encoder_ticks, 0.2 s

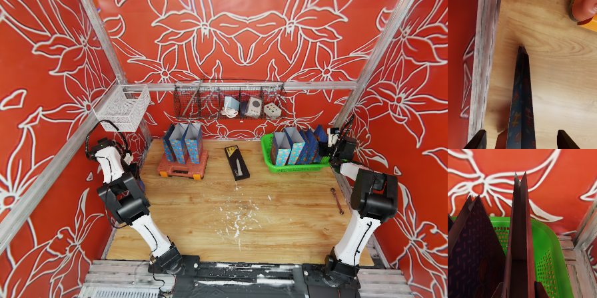R joints -13 116 76 17 -18 -7, 572 -384 158, 93 9 -36, 10 -99 0, 25. L joints 39 109 101 -75 2 27, 296 547 154, 12 4 -99, 24 -97 -1, 58. Camera -151 72 881, 67 6 -74, 7 -100 -2
1905,3366,2911,2245,1842,1965,25,2496,3286,3194,1191,2071,2352,58

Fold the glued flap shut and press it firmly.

1912,3380,2885,2271,1849,1971,21,2496,3286,3194,1191,2071,2352,58
